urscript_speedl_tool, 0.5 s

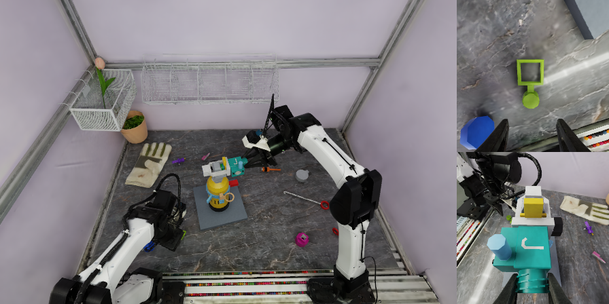R 62 612 459, -83 51 -21, -25 -2 97, 33. L -198 816 265, 5 99 9, 92 -1 -39, 49. Camera 878, 0 77 63, 100 0 0

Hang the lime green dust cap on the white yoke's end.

speedl(in_tool([0.000, 0.000, 0.000, 0.00, 0.00, 0.00]), a=5) # right
rq_move(255) # right
speedl(in_tool([-0.001, 0.001, 0.000, 0.00, 0.00, 0.00]), a=5) # left
rq_move(119) # left
